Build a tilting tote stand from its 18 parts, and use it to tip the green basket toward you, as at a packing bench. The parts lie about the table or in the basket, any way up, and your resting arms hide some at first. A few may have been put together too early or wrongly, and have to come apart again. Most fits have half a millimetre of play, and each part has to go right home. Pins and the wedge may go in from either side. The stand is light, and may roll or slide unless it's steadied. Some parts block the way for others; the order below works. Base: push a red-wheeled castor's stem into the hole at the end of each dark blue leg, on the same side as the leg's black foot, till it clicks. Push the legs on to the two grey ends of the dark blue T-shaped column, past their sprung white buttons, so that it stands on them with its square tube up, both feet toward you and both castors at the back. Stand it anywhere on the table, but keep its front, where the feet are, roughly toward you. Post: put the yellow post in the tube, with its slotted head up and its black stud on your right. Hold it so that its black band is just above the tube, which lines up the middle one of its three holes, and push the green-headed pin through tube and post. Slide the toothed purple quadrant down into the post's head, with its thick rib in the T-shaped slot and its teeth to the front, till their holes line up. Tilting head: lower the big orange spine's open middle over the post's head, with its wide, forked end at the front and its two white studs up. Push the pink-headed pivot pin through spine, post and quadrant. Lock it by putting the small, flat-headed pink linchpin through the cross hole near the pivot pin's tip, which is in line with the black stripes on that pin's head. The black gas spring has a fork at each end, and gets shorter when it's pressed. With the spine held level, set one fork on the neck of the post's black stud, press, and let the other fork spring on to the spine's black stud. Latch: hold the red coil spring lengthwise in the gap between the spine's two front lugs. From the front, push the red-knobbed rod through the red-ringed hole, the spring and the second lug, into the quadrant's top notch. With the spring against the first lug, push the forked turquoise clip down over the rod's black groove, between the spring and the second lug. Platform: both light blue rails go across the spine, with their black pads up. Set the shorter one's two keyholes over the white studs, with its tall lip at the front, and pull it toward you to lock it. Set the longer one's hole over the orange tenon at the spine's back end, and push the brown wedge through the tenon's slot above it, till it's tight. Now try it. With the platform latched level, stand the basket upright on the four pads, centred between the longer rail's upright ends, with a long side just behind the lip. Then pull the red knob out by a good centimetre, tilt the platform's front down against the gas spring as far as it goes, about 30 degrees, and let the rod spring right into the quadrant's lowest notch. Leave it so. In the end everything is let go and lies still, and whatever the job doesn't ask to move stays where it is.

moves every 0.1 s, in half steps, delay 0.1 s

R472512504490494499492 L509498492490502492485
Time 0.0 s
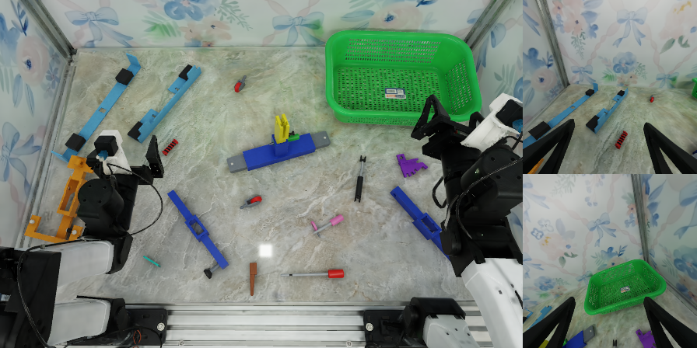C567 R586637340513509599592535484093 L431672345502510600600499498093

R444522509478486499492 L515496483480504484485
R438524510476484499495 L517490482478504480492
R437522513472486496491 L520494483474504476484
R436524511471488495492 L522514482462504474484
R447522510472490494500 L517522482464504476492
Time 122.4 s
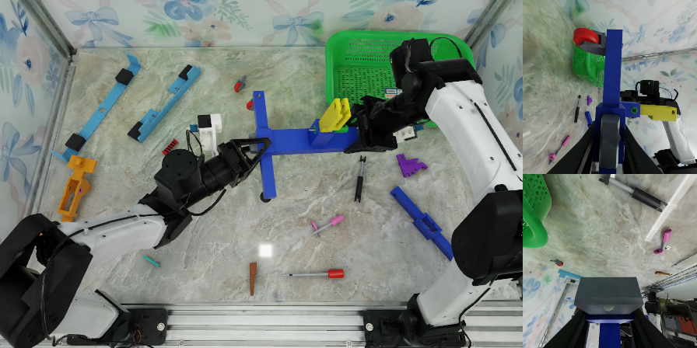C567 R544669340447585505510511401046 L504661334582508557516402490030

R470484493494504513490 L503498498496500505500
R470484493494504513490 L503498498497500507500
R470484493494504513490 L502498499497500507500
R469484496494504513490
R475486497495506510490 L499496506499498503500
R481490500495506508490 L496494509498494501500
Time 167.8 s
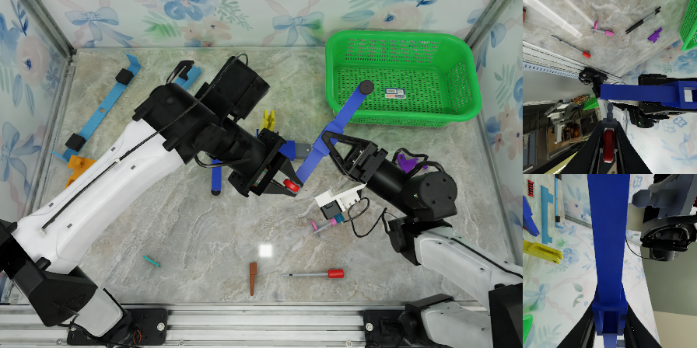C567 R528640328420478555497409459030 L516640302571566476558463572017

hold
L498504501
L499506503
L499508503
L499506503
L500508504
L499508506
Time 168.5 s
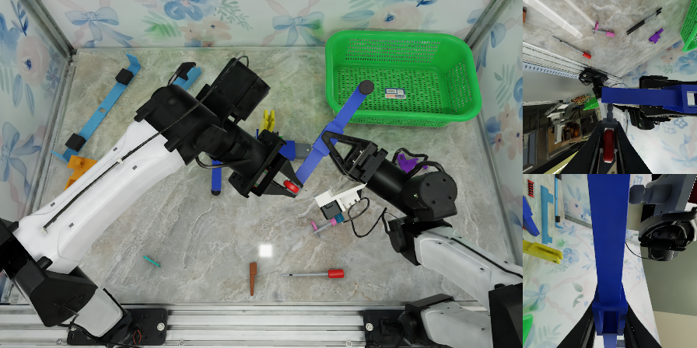C567 R528640328420478555497409459030 L516641302571566475559464573017

L499506506
L499504506
L499502503
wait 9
R501492497 L499512506499498498490
R500488496502500503490 L497522511497496499490
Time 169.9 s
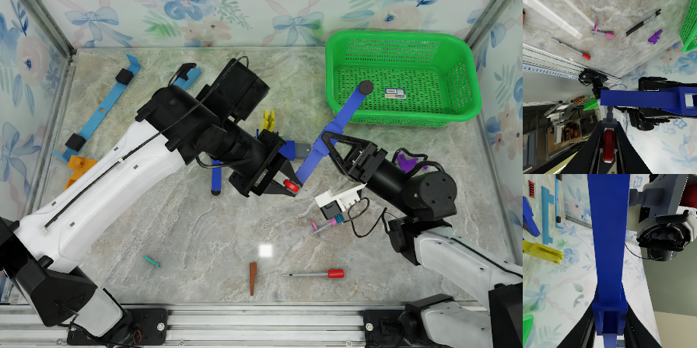C567 R528640328419478555496409459030 L516642303571566476558463573017

R499486494 L498526515
R501482494505500504490 L497524514
R501482494505500504490 L497518511499498503490
R501482494505500504490 L497524511
R501482494505500504490 L499526513501498506490
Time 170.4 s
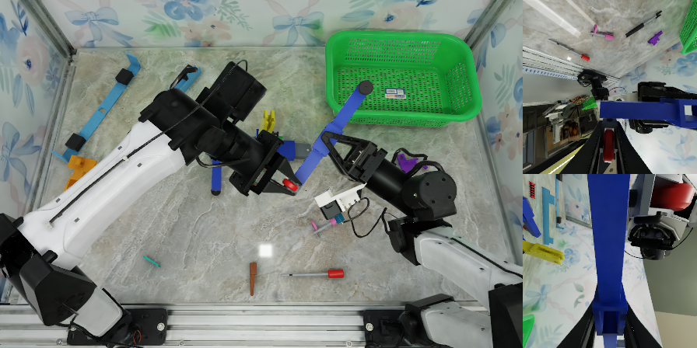C567 R528640328419479555497409460030 L516645304573564475557463574017

R501482494505500504490 L499526513501496506490
R501482494505500504490 L497522511501498506490
R501484494505500504490 L496520509501498506490
R502490496504500502490 L500514504500498504490
R502496499503502501490 L501510502499500503490
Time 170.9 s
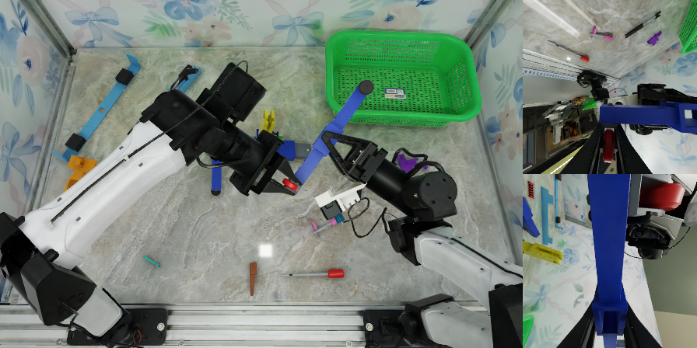C567 R528640328420478555497409460030 L516646305573564475557463573017

R503496501 L501512502
R503498501 L502508499
R504502502500502500490 L502506499
R504502502 L502506499
L502506499
L502506499
L502506499
L501506502
L501506502
L499506503
L499506503
L499506503
L499506503
L499504503
L501504502
L501504502
R499504498 L500506500
R499504498 L500506500
R499504498 L500506500
R500504500 L500504500500500500490
R500504500 L500500500
L500500500500500500515
L500498500500500500515
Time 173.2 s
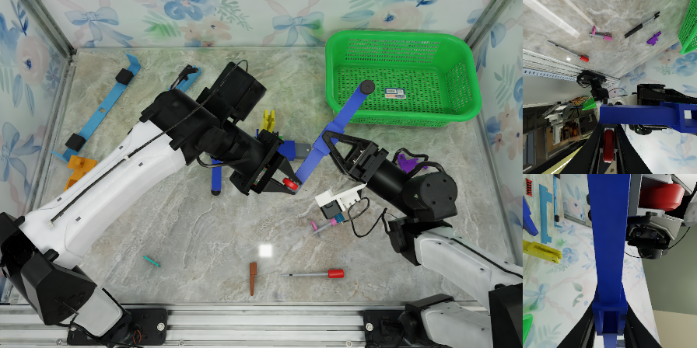C567 R528640328420477556497409459030 L516646305573564476557462573018

L500498500500500500513
R499504498
L503496501
L503496501
L503496501
L501496502
L501496502
L501496502
L501496502
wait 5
L480476506
L459454509
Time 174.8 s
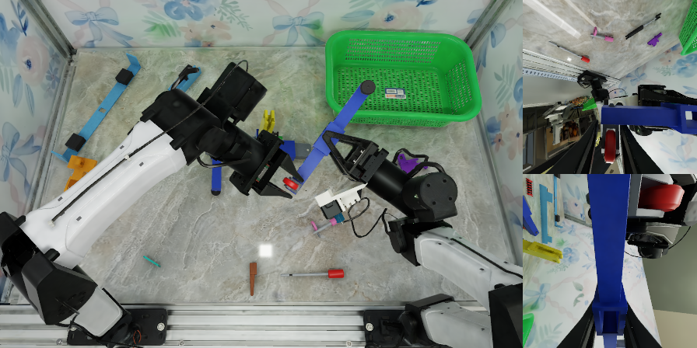C567 R528640328420478556497409459030 L516646305573564476557463573031

L445474518498492508510
L435506524494482520510
R499504503 L438548522487478529515
R499504503 L442566524487478532510
R500502504 L452564521486480527505
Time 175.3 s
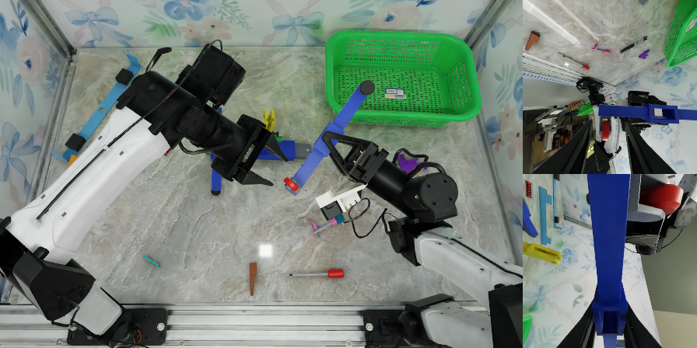C567 R528639328420477555498409459030 L507644312570570484552466578047

R503504505 L452572525486478530511
R502502503 L454574529486476530511
R500502504 L457568525486478527506
R499502503 L454572529486476527511
R502502503 L452574532488476526511
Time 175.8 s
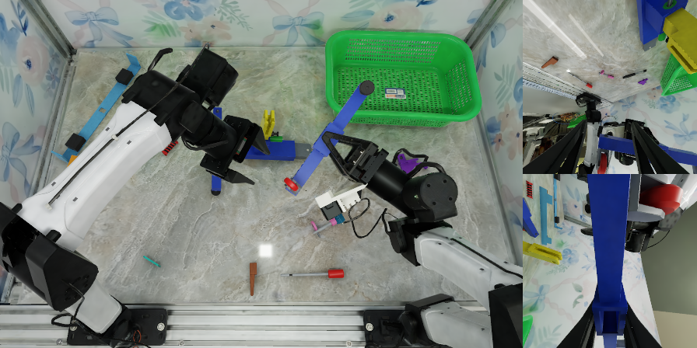C567 R528640328420478555497409459030 L499656319558581490546478586063

R502500503 L457568529490476525505
L456570532488476526507
L458570535489474528507
L461564532490476525500
L461566539491476527500
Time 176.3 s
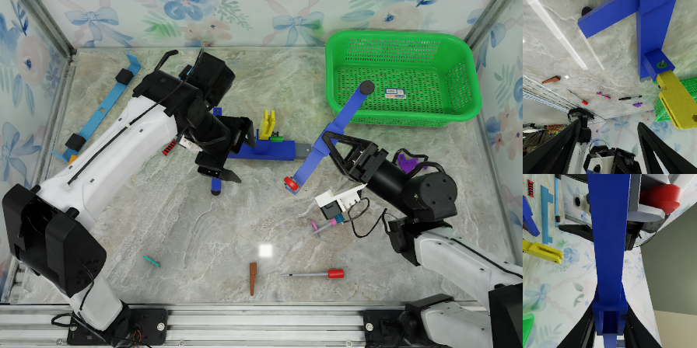C567 R528640328420478556497409459030 L493668327546589495535487593077

L464564544489474528500
L469554541490476525500
L474550549493478523500
L478544552494480520500
L482542554493482519500
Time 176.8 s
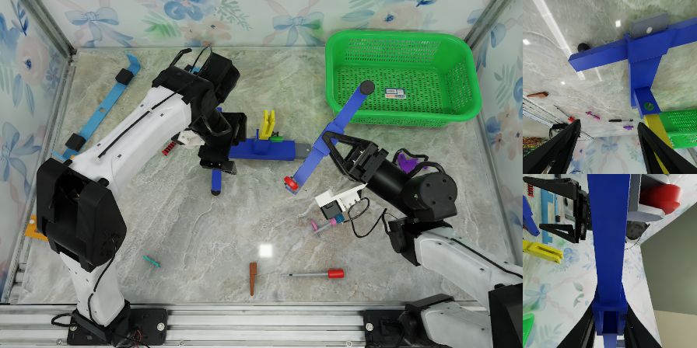C567 R528640328420478556497409459030 L488680338532595498524494597077

L482534535492486514500
L483530522491488515500
L485522514490490514500
L490518518491490513500
L489520512490492511500
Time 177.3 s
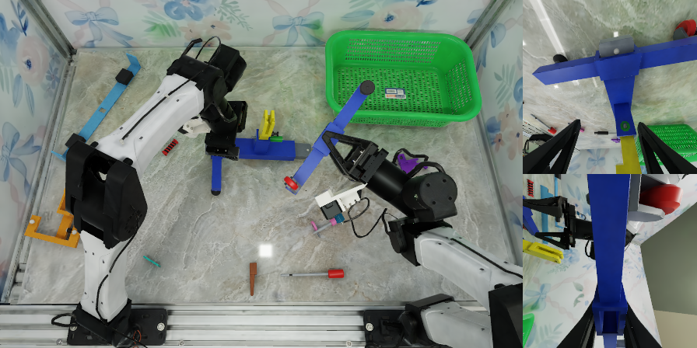C567 R528640328420478556497409459030 L488686349525597501517494598077

L485520502487492510500
L486516500489492509500
L486514497488494507500
L486514497488494507500
L486514497488494507500
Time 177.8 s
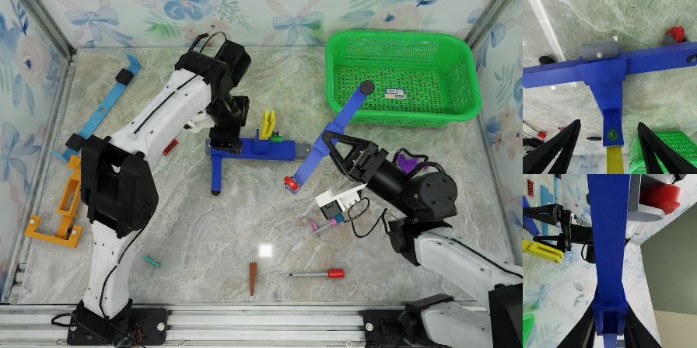C567 R528640328420478556497409459030 L489689353522598502513495599077

L485514495488494507500
L485512488488496507500
L485508483490496506500
L486506481489498505500
L486506481489498505500
